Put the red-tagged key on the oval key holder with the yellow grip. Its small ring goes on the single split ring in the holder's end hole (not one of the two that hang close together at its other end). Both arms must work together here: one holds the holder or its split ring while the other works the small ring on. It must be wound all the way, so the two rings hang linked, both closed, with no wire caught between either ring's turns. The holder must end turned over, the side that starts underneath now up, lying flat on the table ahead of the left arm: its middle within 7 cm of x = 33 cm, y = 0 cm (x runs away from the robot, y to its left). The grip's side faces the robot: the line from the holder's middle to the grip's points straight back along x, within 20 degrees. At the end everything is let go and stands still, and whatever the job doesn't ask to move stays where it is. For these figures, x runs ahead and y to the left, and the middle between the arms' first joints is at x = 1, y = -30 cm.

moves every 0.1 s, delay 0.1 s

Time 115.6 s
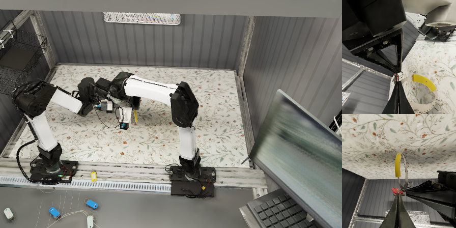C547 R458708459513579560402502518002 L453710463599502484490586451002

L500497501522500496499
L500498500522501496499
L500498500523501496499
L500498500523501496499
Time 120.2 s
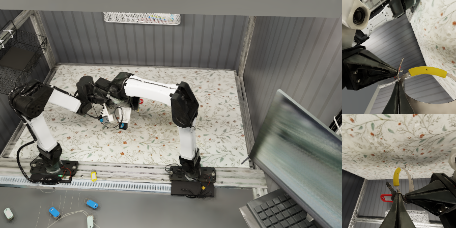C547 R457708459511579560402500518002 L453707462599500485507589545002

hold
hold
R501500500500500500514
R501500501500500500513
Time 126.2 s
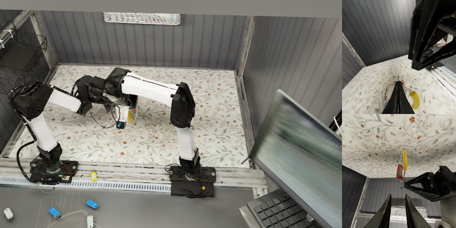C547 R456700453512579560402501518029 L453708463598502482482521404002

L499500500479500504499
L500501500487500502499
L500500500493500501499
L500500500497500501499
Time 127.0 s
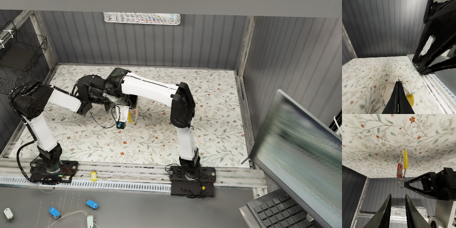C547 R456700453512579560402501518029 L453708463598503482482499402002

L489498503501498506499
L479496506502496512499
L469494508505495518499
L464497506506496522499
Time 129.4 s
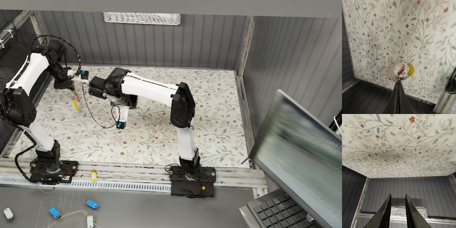C547 R456700453512579560402501518029 L387706482517596524505523403002

L457509505499494521499
L465508503499495517499
L463510506499494518499
L461513508499493520499
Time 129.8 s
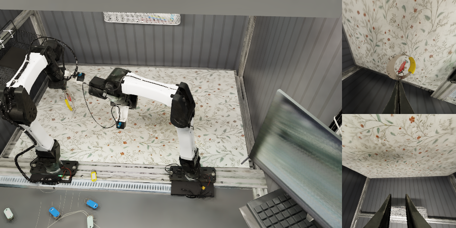C547 R456700453512579560402501518029 L376707484498597525508525404002

L461519508498493519499
L465523507497493517499
L476525505496496512499
L486526504495498508499
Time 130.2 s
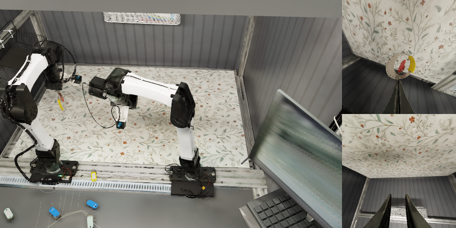C547 R456700453512579560402501518029 L366711487480595525511527404002

L497525502495498503499
L505524501495498501499
L515521500495497498499
L522519499495495496499
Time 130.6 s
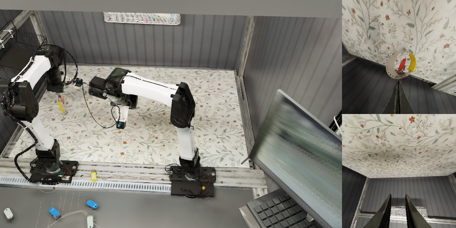C547 R456700453512579560402501518029 L365717489477595522512525404002

L528518499495494493499
L530517498495493491499
L532517499495494489499
L533517499494495489499
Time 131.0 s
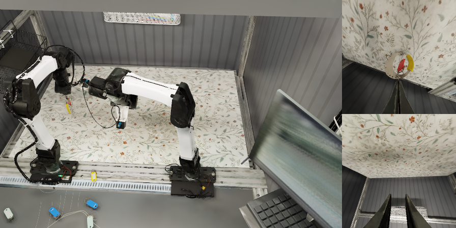C547 R456700453512579560402501518029 L372720489480596519515522404002

L532519500494497488499
L532523499494498488499
L529524498494499488499
L526524496493500490499
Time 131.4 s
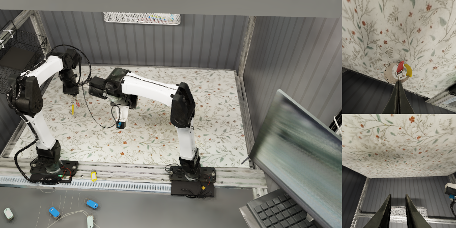C547 R456700453512579560402501518029 L382725491491598517520518404002

L522524494493500491499
L515519494494500494499
L512517493494499495499
L511516493494499496499
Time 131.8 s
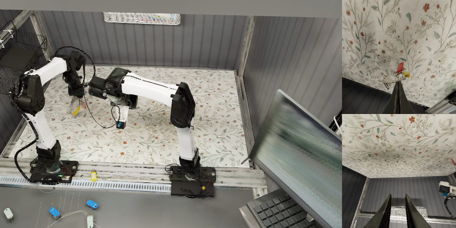C547 R456700453512579560402501518029 L388729492499599515521515403002

L511517492494500496499
L510518491494500496499
L509518491494500496499
L509517492494500496499
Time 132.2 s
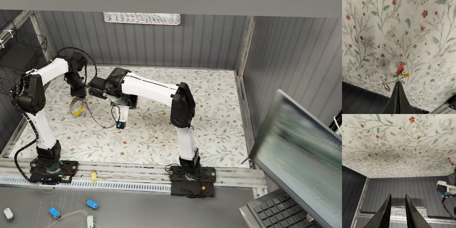C547 R456700453512579560402501518029 L390731492502599514521514403002

L509516492494500496499
L507514492494500497499
L505513491494500498499
L503512491494500499499
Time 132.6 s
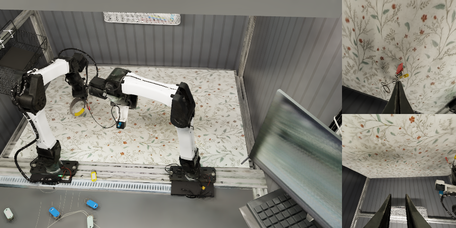C547 R456700453512579560402501518029 L392732493505599514522513403001

L503511490494500499499
L502511490494500499499
L502510490495501499499
L502509491495501500499
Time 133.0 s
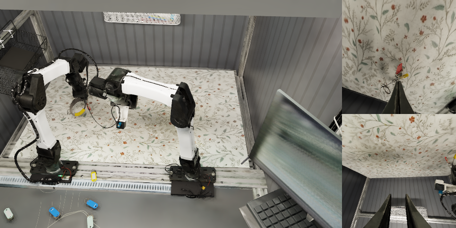C547 R456700453512579560402501518029 L393733492505599513522511403001

L501506494496500500499
L501503496
L499500497
L499499497
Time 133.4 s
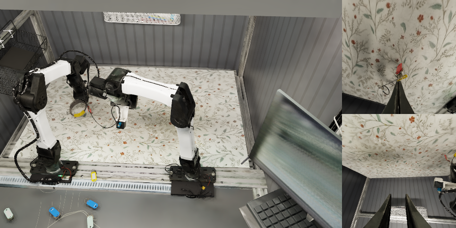C547 R456700453512579560402501518029 L393735491506599510522508403001

L499499498
L499499499
hold
hold
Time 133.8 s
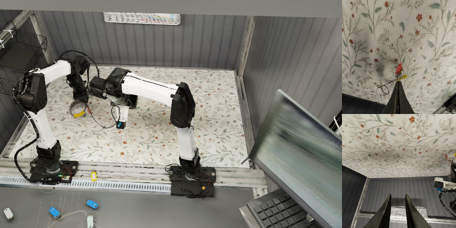C547 R456700453512579560402501518029 L393735490505599508522507403001

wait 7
L504504501500503500499
L509509501500505500499
L512514501499507499499
L514519502499508498499
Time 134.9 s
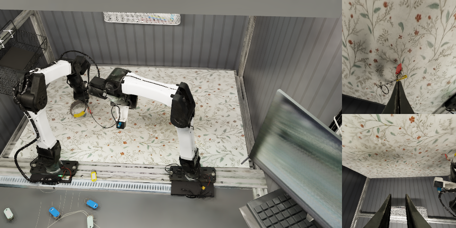C547 R456700453512579560402501518029 L393736490505600508521507403001

L513522503498508498499
L512524503498509498499
L511523503498509498499
L510523503498509498499
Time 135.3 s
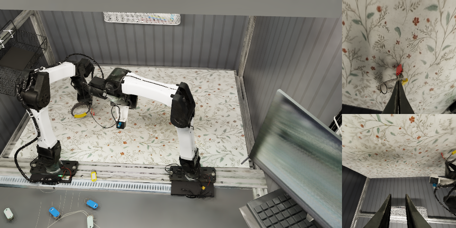C547 R456700453512579560402501518029 L397741491507600505515504401001

L508521502499508498499
L506523499497508498499
L504519498498506498499
L504515500498506498499
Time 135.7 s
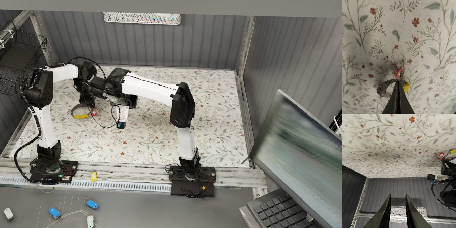C547 R456700453512579560402501518029 L399746492508600503511502401001

L503513501499506498499
L503513500498506498499
L502513501498505498499
L502514500498505499499
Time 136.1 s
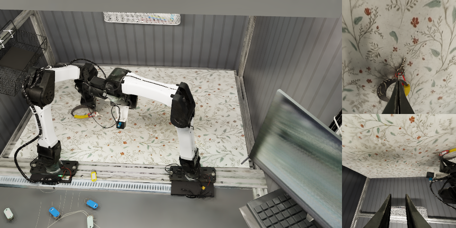C547 R456700453512579560402501518029 L400749492510600501507501400001

L502512501499504499499
L501508501499504499499
L501506500500503499499
L501505500499503499499
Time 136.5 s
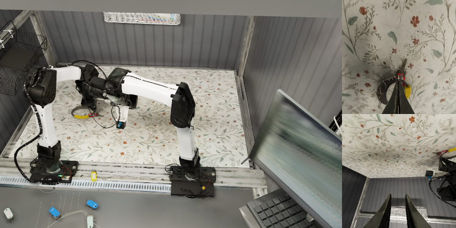C547 R456700453512579560402501518029 L400751492510600500505499400001

L501505500
L501505499
L500503500
hold
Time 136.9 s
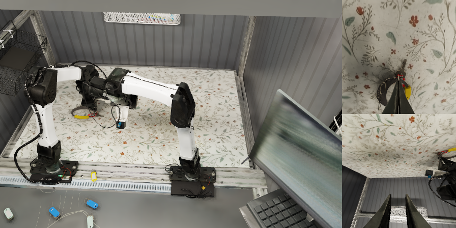C547 R456700453512579560402501518029 L401752492510599499503499400001

hold
hold
hold
hold
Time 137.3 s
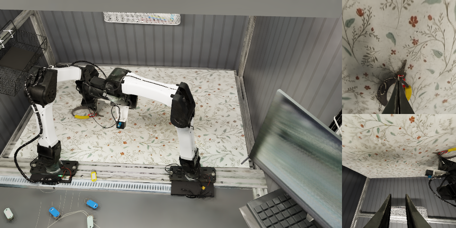C547 R456700453512579560402501518029 L401752492511599499502499400001

hold
L499503499
L499504499
L499505499
L499506499
L499505499500500500515
L499503498500500500515
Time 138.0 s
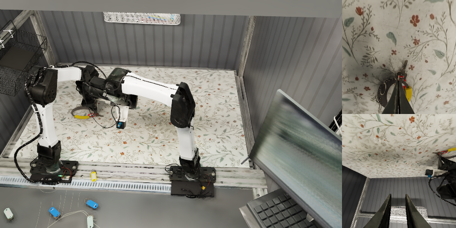C547 R456700453512579560402501518029 L401753493511599499502499400003

L499502498500500500511
L499501498
hold
hold
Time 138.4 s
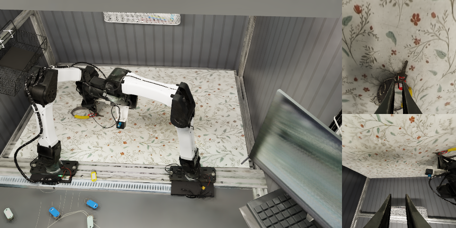C547 R456700453512579560402501518029 L401754493511599499502499400015

L499491499500500500506
L499483500500500500506
L495472500500500500514
L492463502501500500511
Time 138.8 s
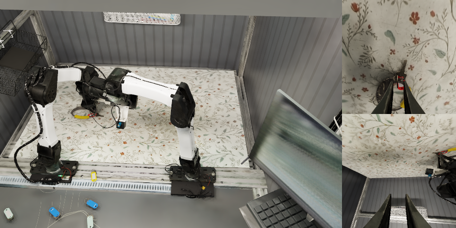C547 R456700453512579560402501518029 L400753492511599498502498400023

L485456501502500500521
L480453498501500500516
L473455495500500500521
L469458494500501500513
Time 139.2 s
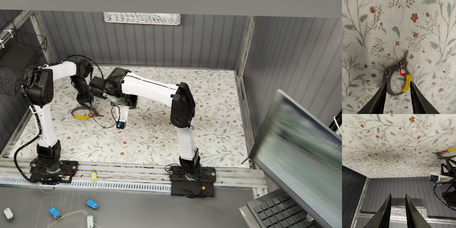C547 R456700453512579560402501518029 L395743494511599500504500400050

L478470492499502500507
L489480492
L499487493
L502489495
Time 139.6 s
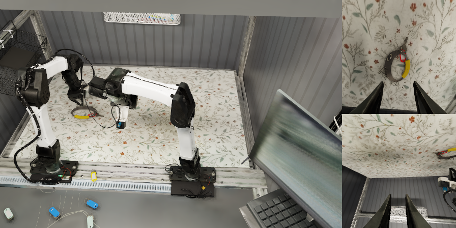C547 R456700453512579560402501518029 L388737494511599499505499400059

L503489497
L503489498
L502489499
L502491499
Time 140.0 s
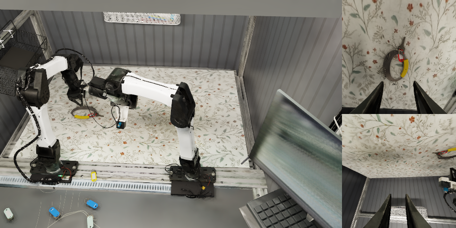C547 R456700453512579560402501518029 L388736493511599498503498400059

L501495499
hold
hold
hold
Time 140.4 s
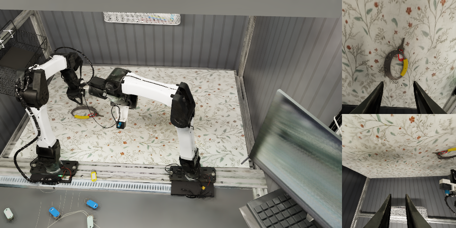C547 R456700453512579560402501518029 L388734492511599499503499400059

hold
hold
hold
hold
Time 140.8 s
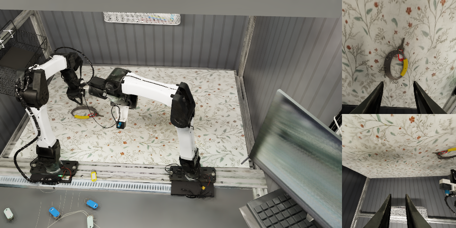C547 R456700453512579560402501518029 L388734492511599499503499400059

hold
hold
hold
hold
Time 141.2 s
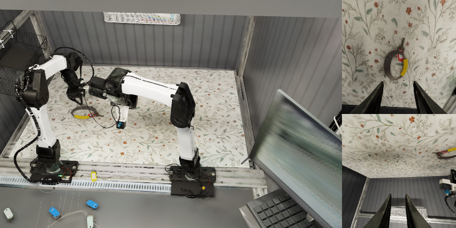C547 R456700453512579560402501518029 L388734492511599499503499400059

hold
hold
hold
hold
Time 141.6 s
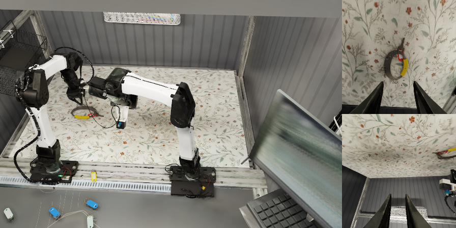C547 R456700453512579560402501518029 L388734492511599499503499400059

done
